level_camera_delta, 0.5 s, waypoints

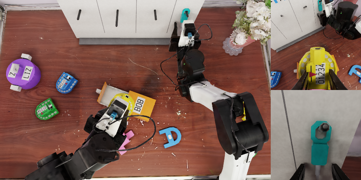R 177 716 421, -2 0 100, 100 -3 2, 44. L -40 603 92, 39 52 76, 86 10 -50, 33. Camera 859, 1 97 24, 100 -1 0

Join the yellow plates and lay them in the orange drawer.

R500474501508500503501 L500500500500500500467
